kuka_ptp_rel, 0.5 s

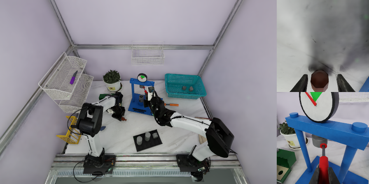R joints 49 89 56 21 31 8, 374 -10 243, 94 28 -20, 29 -96 -1, 14. L joints -14 107 69 -52 11 -84, 306 188 22, -6 -19 -98, 93 -36 1, 45. Camera -117 57 869, 63 -1 -77, -1 -100 0

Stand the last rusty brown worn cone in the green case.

R: GRIP(0.0)
L: PTP_REL {A1 -0.06, A2 0.28, A3 0.40, A4 -0.39, A5 0.06, A6 -0.27}
L: GRIP(45.9)
